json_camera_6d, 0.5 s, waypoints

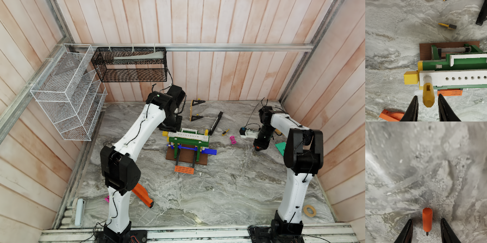R 396 132 1019, 1 63 78, 46 -69 55, 37. L -53 34 856, 3 39 92, 98 15 -10, 26. Camera 887, 0 -63 -78
{"right": {"position": [0.396, 0.132, 1.019], "rotation": [-0.888, -0.353, 0.297, 0.461, -0.693, 0.554], "gripper": 0.037}, "left": {"position": [-0.053, 0.034, 0.856], "rotation": [0.181, -0.906, 0.384, 0.983, 0.155, -0.098], "gripper": 0.026}}

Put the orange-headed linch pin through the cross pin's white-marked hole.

{"right": {"position": [0.396, 0.131, 1.020], "rotation": [-0.887, -0.351, 0.300, 0.461, -0.689, 0.559], "gripper": 0.011}, "left": {"position": [-0.053, 0.034, 0.856], "rotation": [0.181, -0.906, 0.383, 0.983, 0.155, -0.098], "gripper": 0.027}}
